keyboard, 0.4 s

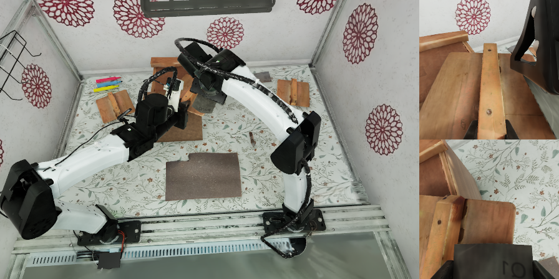R -8 592 556, -1 81 58, 92 23 -31, 63. L -93 611 521, 41 34 84, 90 -1 -44, 19. Camera 861, -2 85 53, 100 2 0

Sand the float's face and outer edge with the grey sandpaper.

R> f1 w1 k1 l2 x6 L> x19
